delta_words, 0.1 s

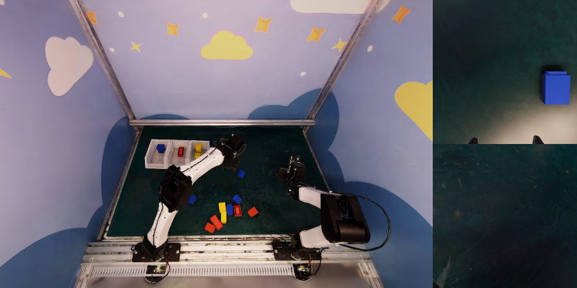R 393 846 486, 20 62 76, 97 1 -26, 97. L 72 798 503, 16 93 34, 90 1 -44, 39. Camera 908, 0 78 63, 100 0 0

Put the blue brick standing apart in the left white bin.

R right 0 tipaway 0 L right 29 down 18 near 19 tipnear 1 cw 5 close 1
